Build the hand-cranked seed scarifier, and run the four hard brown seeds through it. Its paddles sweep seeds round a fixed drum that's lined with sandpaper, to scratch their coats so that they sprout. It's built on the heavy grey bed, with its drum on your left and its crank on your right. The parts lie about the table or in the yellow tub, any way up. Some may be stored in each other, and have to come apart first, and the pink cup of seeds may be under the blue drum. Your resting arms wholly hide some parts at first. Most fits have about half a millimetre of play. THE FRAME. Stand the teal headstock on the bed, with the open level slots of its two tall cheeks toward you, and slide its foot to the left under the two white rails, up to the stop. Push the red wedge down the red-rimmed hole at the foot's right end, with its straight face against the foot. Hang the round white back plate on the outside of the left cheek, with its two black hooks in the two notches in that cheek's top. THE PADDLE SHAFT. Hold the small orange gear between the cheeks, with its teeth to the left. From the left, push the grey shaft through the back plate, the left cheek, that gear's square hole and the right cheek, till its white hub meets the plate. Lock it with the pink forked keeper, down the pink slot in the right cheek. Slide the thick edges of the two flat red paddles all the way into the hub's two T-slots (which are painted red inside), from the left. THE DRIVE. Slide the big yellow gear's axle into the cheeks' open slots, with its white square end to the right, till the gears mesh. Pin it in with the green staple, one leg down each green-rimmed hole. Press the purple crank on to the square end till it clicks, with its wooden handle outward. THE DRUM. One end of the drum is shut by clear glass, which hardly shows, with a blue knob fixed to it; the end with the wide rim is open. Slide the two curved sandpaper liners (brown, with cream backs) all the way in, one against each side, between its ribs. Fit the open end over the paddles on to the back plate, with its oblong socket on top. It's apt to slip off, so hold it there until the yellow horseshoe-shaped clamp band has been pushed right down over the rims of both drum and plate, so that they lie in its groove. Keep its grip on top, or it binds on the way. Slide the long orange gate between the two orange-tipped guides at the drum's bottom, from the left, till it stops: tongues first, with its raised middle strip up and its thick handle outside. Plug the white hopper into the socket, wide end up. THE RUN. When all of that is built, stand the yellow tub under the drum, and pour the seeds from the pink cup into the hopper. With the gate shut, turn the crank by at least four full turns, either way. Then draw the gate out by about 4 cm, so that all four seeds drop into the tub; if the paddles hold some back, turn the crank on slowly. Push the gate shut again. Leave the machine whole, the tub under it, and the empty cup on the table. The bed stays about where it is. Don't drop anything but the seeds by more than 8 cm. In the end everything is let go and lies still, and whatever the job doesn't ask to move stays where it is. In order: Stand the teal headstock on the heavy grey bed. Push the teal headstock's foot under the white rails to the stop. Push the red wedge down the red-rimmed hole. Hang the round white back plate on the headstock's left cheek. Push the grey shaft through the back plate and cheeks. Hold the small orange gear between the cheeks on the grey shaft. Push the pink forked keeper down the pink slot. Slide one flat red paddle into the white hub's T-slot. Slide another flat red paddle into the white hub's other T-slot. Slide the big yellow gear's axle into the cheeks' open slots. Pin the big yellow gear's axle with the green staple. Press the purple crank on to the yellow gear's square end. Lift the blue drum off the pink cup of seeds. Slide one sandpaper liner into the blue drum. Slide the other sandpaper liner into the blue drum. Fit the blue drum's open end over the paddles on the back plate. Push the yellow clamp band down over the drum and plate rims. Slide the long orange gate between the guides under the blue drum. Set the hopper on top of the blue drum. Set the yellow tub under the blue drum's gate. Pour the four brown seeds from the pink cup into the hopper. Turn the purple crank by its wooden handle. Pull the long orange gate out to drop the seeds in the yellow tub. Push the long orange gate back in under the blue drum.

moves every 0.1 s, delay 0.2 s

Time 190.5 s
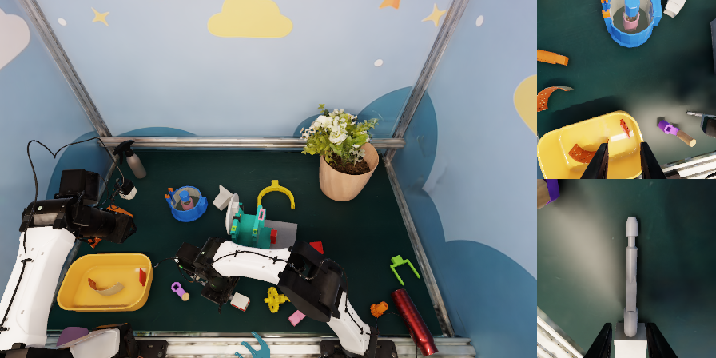C551 R471718317499600500542501591033 L409670343510590542597501474029

R505521500499501495500
R504518500499501495500
R505517500499501495500
R504516500499500495500
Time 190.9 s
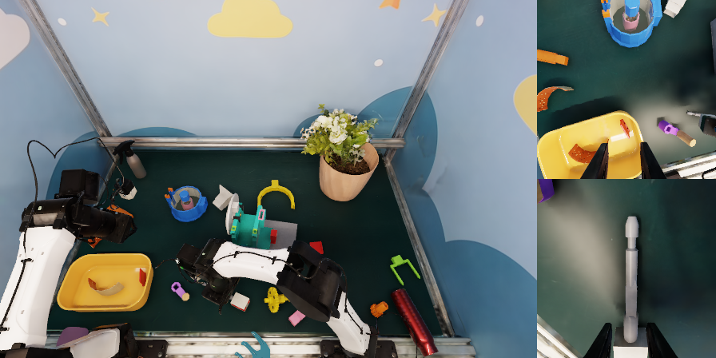C551 R471720317499600499542501591033 L409670343510590542597501474029

R504515500499500496500
R504513500500500496500
R502507500
R502502500
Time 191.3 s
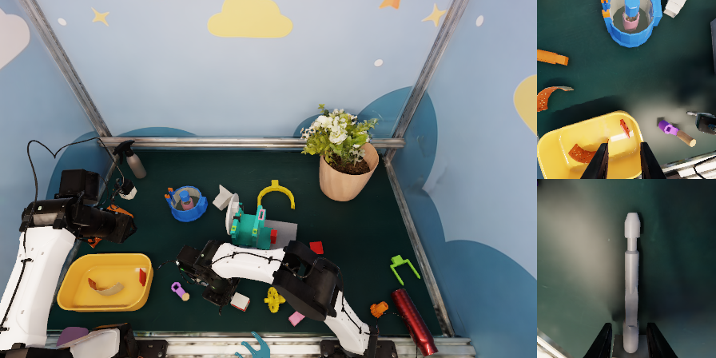C551 R471723317502600499542501591033 L409670343510590542597501474029

hold
hold
hold
hold
